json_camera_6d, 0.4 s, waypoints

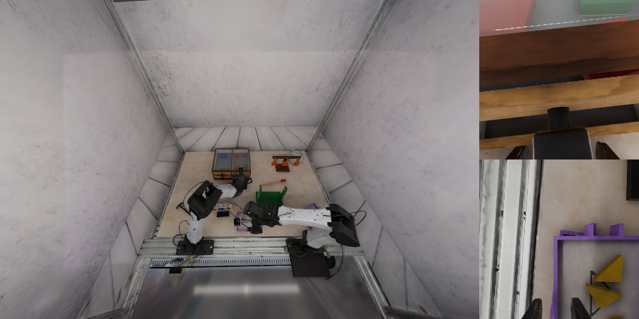R 47 378 749, -40 62 68, -8 -76 64, 25. L 7 159 1000, 7 -13 99, 99 9 -6, 52. Camera 902, 0 -65 -76
{"right": {"position": [0.047, 0.378, 0.749], "rotation": [-0.912, -0.205, -0.357, -0.082, -0.760, 0.645], "gripper": 0.025}, "left": {"position": [0.007, 0.159, 1.000], "rotation": [0.080, -0.988, -0.131, 0.994, 0.088, -0.060], "gripper": 0.052}}

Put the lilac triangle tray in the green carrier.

{"right": {"position": [0.047, 0.377, 0.749], "rotation": [-0.912, -0.200, -0.359, -0.088, -0.759, 0.645], "gripper": 0.023}, "left": {"position": [0.011, 0.137, 1.000], "rotation": [0.064, -0.979, -0.192, 0.995, 0.078, -0.067], "gripper": 0.053}}
